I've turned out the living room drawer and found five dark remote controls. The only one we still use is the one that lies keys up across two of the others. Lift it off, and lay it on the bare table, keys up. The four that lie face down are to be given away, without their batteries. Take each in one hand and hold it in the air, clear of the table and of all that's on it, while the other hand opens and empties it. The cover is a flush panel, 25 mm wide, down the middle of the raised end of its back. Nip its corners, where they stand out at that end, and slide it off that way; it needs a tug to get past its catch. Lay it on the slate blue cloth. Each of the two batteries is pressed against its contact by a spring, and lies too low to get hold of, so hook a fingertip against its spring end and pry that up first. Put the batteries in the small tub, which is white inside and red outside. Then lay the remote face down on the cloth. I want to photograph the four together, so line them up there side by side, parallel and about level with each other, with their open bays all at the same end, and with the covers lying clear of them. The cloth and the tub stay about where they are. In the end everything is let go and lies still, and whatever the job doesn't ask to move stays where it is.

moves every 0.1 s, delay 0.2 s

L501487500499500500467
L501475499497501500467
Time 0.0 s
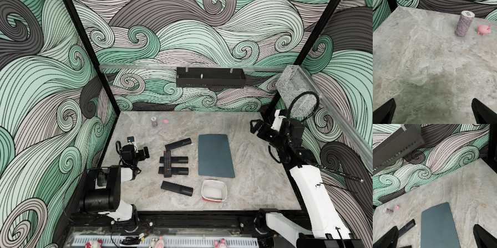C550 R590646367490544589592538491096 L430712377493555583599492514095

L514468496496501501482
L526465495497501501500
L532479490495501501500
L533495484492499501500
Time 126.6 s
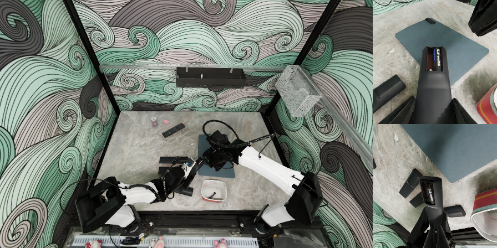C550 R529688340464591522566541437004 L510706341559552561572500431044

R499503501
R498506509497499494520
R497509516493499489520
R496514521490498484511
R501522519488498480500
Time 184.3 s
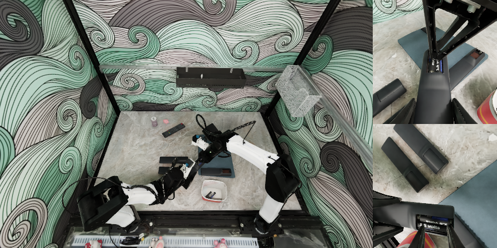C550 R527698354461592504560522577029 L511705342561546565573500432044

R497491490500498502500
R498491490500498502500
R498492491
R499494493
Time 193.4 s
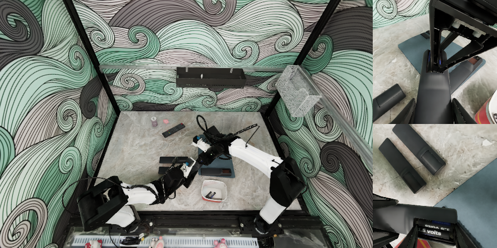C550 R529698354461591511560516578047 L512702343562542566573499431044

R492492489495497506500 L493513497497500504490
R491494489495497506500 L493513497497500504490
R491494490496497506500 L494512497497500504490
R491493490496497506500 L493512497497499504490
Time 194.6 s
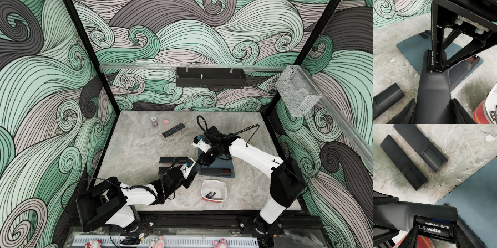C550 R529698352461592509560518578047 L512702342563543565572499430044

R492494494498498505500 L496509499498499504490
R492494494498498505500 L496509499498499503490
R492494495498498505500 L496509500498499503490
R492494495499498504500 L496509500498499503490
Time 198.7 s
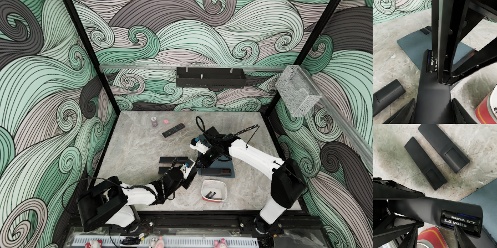C550 R524696348453588500554529579048 L511705341562545564572500431044

R506502507504502496500
R504501504502501498500
R502500501
hold
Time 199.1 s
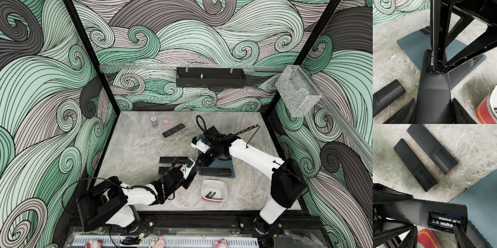C550 R526697351457590506557522579048 L511705341562545564572500431044

hold
hold
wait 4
R500501499
R500503500499500500500
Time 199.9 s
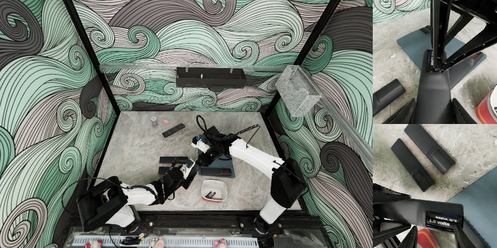C550 R526697351457590506557522579048 L511705341561546564572500431044

R500507500498500499500
R500511499497500498500
R500513500496500498500
R500514500496500498500
R501512501496500498500
R501510501497501498500
R502508502497501498500 L501498501
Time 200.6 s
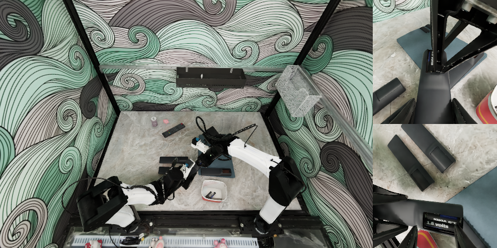C550 R527700351458591504558523578048 L511705341561547564572500431044

R503507503498501498500 L502497501
R504507504499502497500 L502496501
R504507505501502495500 L502495502
R505508505502502494500 L502496502
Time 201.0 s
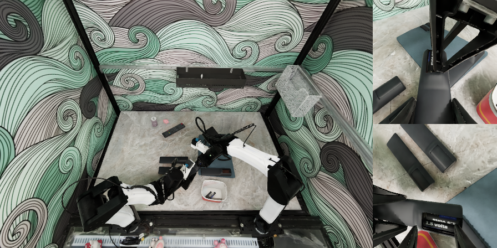C550 R526700351458591503557524578048 L510706341561547564572500431044

R505508506504503493500 L502496502
R505508506503503493500 L502496502
R506508506503503493500 L502496501
R506508505502503494500 L503496501
R506507504501503495500 L503496501
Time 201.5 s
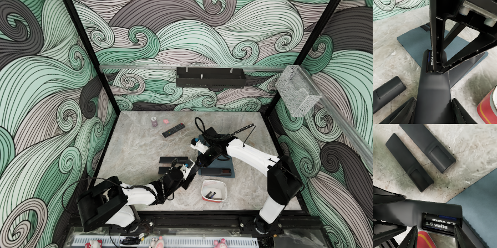C550 R526701351459591505557521579048 L510706341560547564573500431044

R506507504501503495500 L503496501
R506507504501503495500 L503496501
R506507504501503495500 L503496501
R506507504500502496500 L502496501
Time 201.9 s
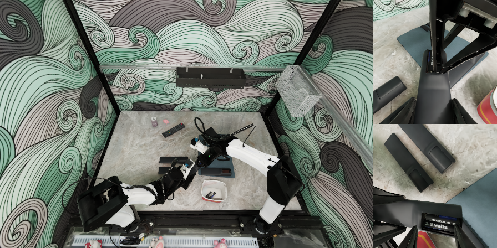C550 R526701351460592505558520579047 L510706341560547564573500431044

R505506503500502496500 L502496501
R505506503500502497500 L502495501
R505504503500501497500 L502495500
R505504502500501497500 L502495500
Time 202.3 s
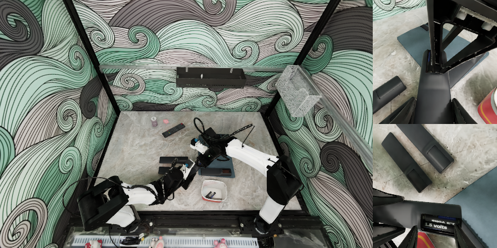C550 R526701351461592506559520578047 L510706341560548564573500431044

R505504502 L502495501
R506504502 L502495501
R506504502 L502495501
R506503502 L503495500
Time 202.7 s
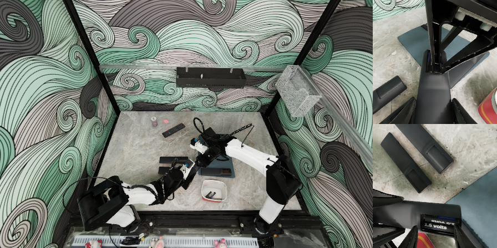C550 R526701352462592506559520578047 L510706341560548564573500432044

R506504502 L502495500
R506503501 L502495501
R506503501 L502495501
R506503502 L502495501
R502503498499501499475 L502495500
R498503494498501500475 L502495501
R492502487495500503486 L501496501
R484500479492498507500 L501496501
R483494478491497508500 L501496501
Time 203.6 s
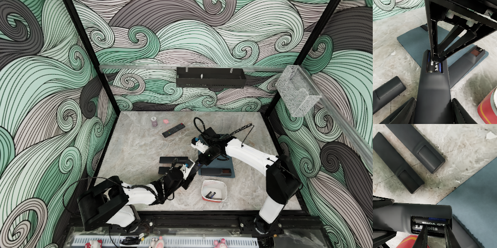C550 R528702354465593510562515577023 L510706341561547564573500431044

R482488476490497509500 L501496501
R480483475490496510500 L501496501
R478478473489495511500 L501497501
R477474472488494512500
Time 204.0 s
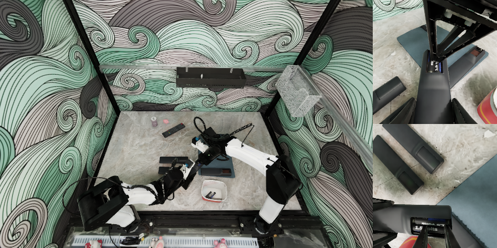C550 R528701354466593510565516574022 L510706341561547564573500431044

R475472471488493513500
R474470471487493515500 L500504500
R472469470486492516500 L498507499498500503490
R471468470487492516500 L497510499497500504490
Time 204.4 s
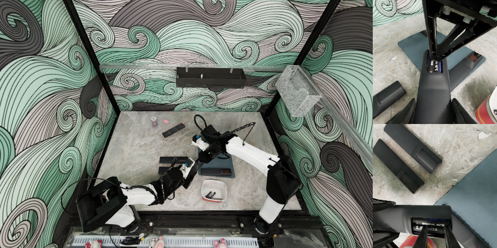C550 R529697354467594510567516573022 L511703342563543565573499431044

R469466470487491517500 L496512498497500505490
R469464470488491517500 L497514497496500506490
R468462470489491517500 L496516496496500506490
R469462470489491517500 L495516497496500506490
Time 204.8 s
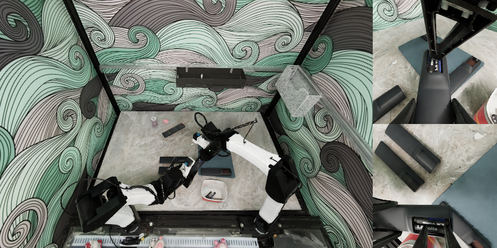C550 R529693355468594508568517572022 L512701342563541566573498431044

R473465471490491515500 L495515497496500505490
R479472476492493512500 L494517496496500506490
R482478479493494511500 L495517496496500506490
R483483480493494511500 L495513496497500504490
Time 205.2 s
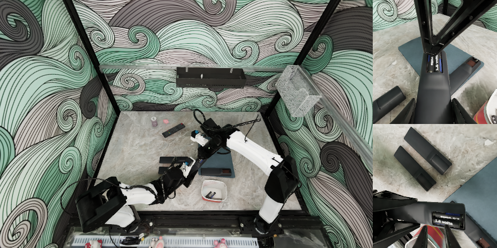C550 R525687352462592504564524573022 L512701342563542566573499431044

R482484481494494511500 L496509498498500503490
R482483482495494511500 L497505499
R482482483495494511500 L498503499
R483483484496494510500 L499502498
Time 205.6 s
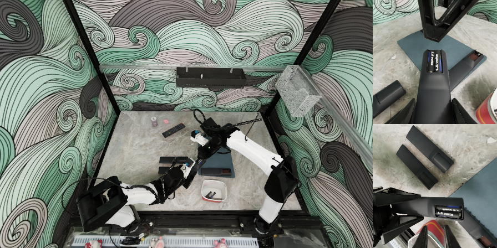C550 R525687351462592501564526572022 L511704342561546565573500431044

R486485487497495509500 L499502498
R491489490497497507500 L499502499
R495491493498498505500 L498502499
R497492496499499504500 L499502499
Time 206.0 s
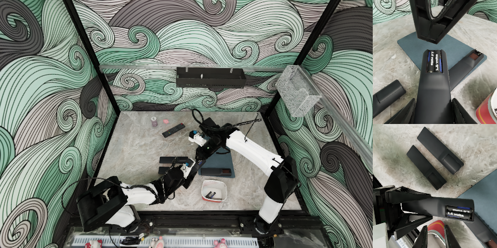C550 R521685349456590497560531574022 L511704342561546564573500431044

R499493498
R500495500
R501498501
hold
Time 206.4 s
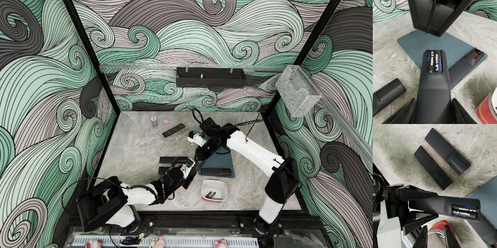C550 R520683347453588495558535574022 L511705342561546564573500431044

R501501502
R501501502
R501501501
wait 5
R506507505501505493500
R511512508502511487500
R516517511502516482500
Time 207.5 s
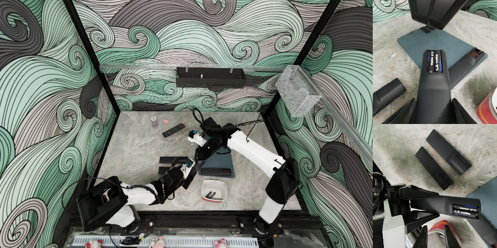C550 R521683348454588496558534574022 L511705342561546564573500431044

R517521512501518479500
R519524512499519478500
R520528513497520476500
R522529512496520476500
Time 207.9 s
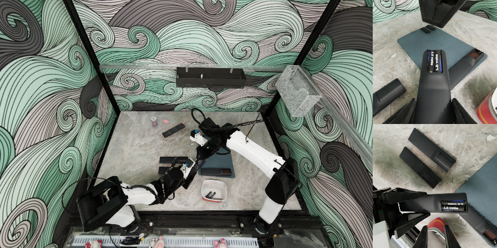C550 R524684350467594505572522565022 L511705342561546564573500431044

R521527509496519477500
R518523506496516481500
R514517502494533488500
R510513500492552494500
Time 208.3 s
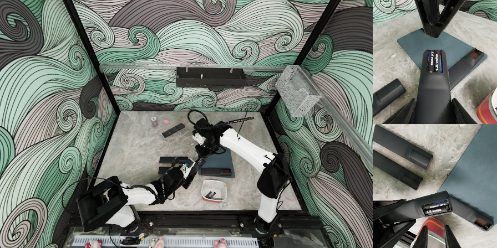C550 R529689353486599506585509551022 L511705342561546564573500431044

R507511498491568498500
R505510499491576500500
R504511499491581500500
R503511499491583500500
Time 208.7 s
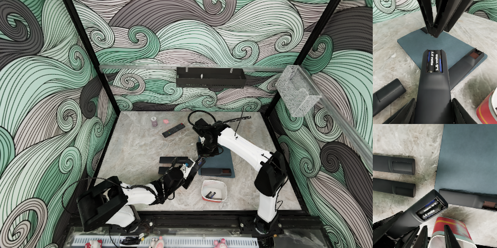C550 R530689351489599506599511501022 L511705342561546564573500431044

R503515500492561498500
R503519500494538496500
R503522499494520494500
R504522499495511493500
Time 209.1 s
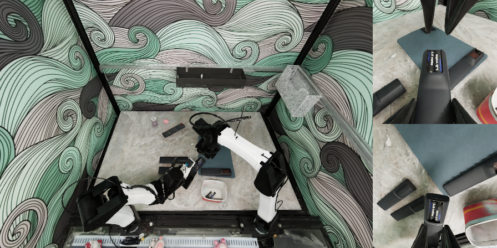C550 R527690350489599506580512442022 L511705342561546564573500431044

R504522499495506493500
R504522499496503493500
R504520499496502493500
R504517499497501494500
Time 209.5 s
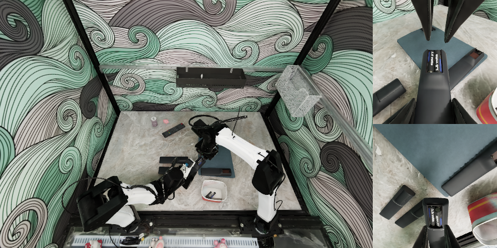C550 R527692350492600504576509435022 L511705342561546564573500431044

R504515499497501494500
R504513498498501494500
R504513499498501494500
R504513498498501494500
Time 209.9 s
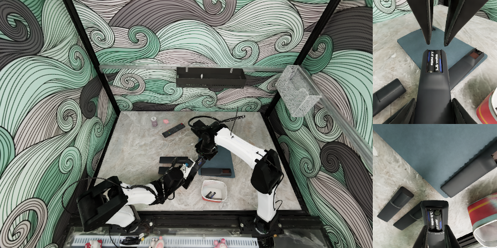C550 R527693350492600503575508435022 L511705342561546564573500431044

R504511498498501495500
R503506498499501497500
R503502498
R503501498
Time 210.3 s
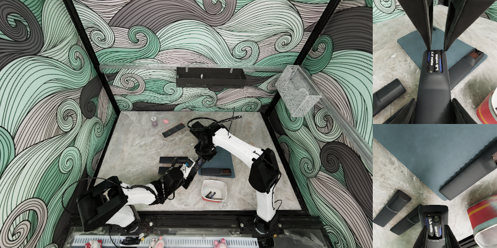C550 R527696350496600502575504434022 L511705342561546564573500431044

R502501498
R502501498
R501501498
R501501498
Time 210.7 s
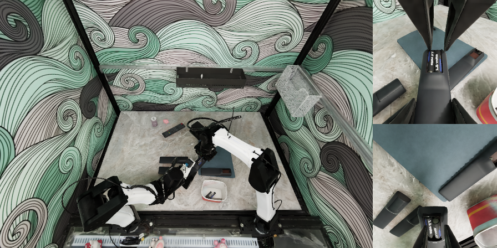C550 R528696350497600502575504434022 L511705342561546564573500431044

hold
hold
hold
hold
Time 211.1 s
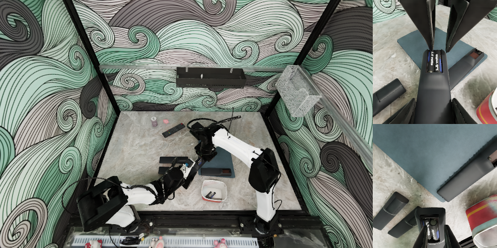C550 R528697350497600501575503434022 L511705342561546564573500431044

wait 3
R496500500500499500500
R494501500
R494501500500498500500
R495504501499499499500
R496507502
R497507503
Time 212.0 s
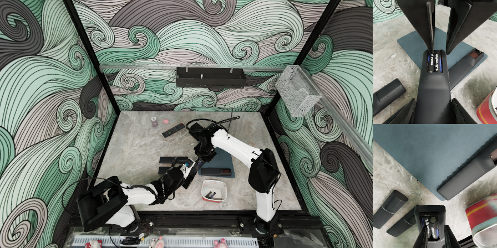C550 R527697349497600501576503435022 L511705342561546564573500431044

R497509503498500498500
R497511503
R497510503
R498506503
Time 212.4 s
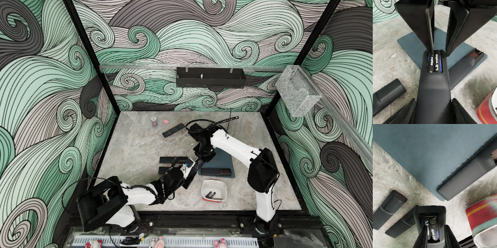C550 R527699349499600500576501435022 L511705342561546564573500431044

R498504503
R498504503
R498504503
R498504503
R498504503
R498503503
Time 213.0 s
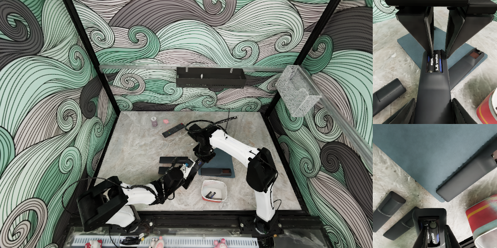C550 R527699349499600499576500435022 L511705342561546564573500431044

R499502502 L500498501
L501497501
L501496501
L502496500
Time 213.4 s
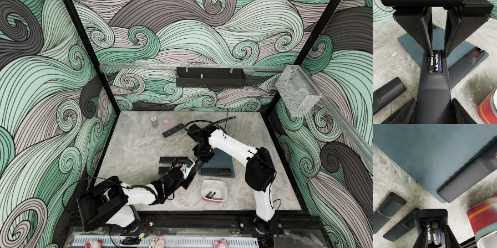C550 R526700349499600499576500435022 L510706342560547564573500431044

L501497500
L501497500
R500500501500500500495 L501497501
R500500501500500500495 L501497500
R500500500499500500492 L502497500
R501500500499500500492 L502497500
R500500500499500500493 L501497500
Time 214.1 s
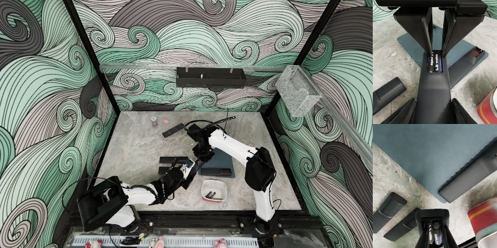C550 R526700349499600499576500435016 L510706341560547564573500431044

R499500501500500500495 L501497500
R499500500500499500495 L502497500
R500501500500499500495 L502497500
R500501500500500500495 L501497500
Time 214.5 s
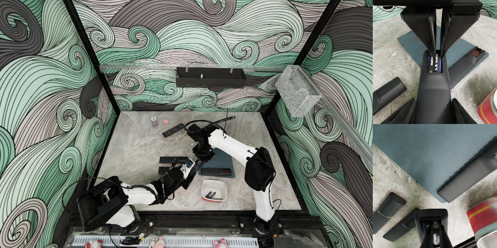C550 R526700349500600499576499435009 L510706342560547564573500431044

R500501500500500500495 L501497501
R500500500500500500506 L501497501
L501497500
L501497500
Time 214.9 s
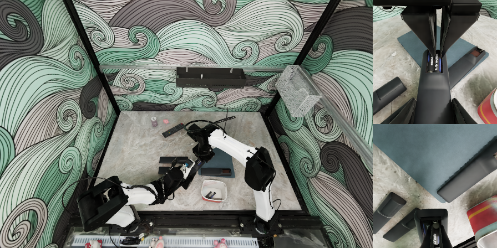C550 R526700349500600499576499435009 L510706342560547564573500431044

L501497500
L501497501
L501497501
L501497501
L501497501
L501497501
L501497501
L501497500
L501497500
L501498500
R500495501 L501497501
R501489502 L501498501
R502482503 L501498501
R503477503
R503475503 L500504500
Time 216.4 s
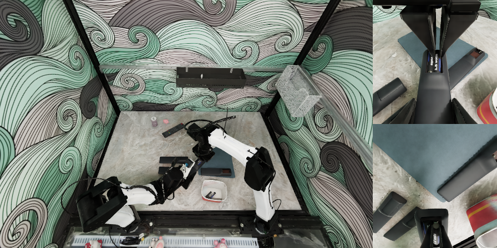C550 R526698350501600499576499435009 L511704342561545565573500431044

R503473502 L499508498498500502490
R510479492 L498511497497500504490
R520485480500500498500 L497512498497500504490
R529489466500500496500 L496512498497499504490
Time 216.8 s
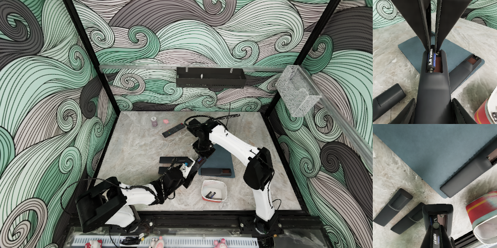C550 R526692352499600501576502435009 L512702342563542565572499431044

R531482461504500498500 L496512499497499504490
R529479464506500498500 L494510502498497504490
R522486463507500497500 L494508503499497504490
R514494464508501497500 L495506502499498503490
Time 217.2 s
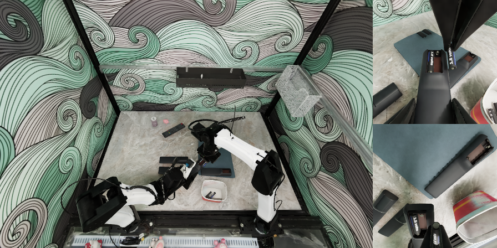C550 R535691341504600499576496435009 L512703341564544563571499430044

R512499464507501497500 L497503502
R509501463507502498500 L498501501
R508501464508503498500
R507502466508504498500
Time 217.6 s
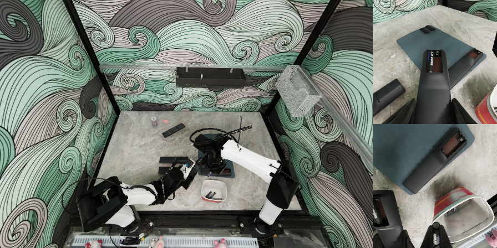C550 R538693328508600502577495436009 L511705341561546564572500431044

R505504465508504498500
R504507465508504498500
R504504475507504499500
R502511491506505500500
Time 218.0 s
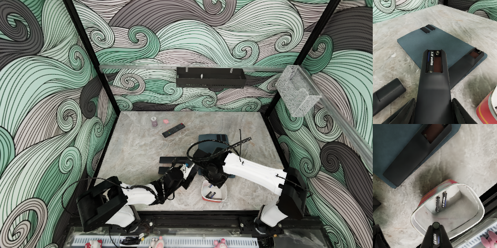C550 R539697316512599507577495437009 L511705341561546564572500431044

R501519505505505501500
R504528507504504501500
R505530506503502500500
R505528505503502501500
